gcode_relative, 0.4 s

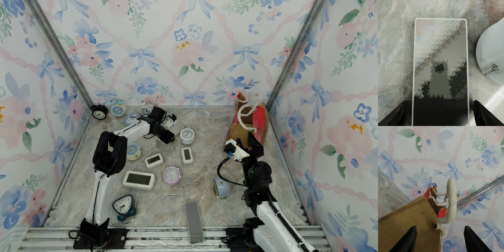R 320 -282 259, 99 1 10, -8 -54 84, 60. L 512 66 15, 34 -35 -87, -70 -72 1, 78. Camera -115 -43 877, 63 -1 -78, -1 -100 1

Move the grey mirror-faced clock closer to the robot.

T1 G91 G1 X0.1 Y0.6 Z-0.7 A0.0 B0.0 C0.0 S60.4
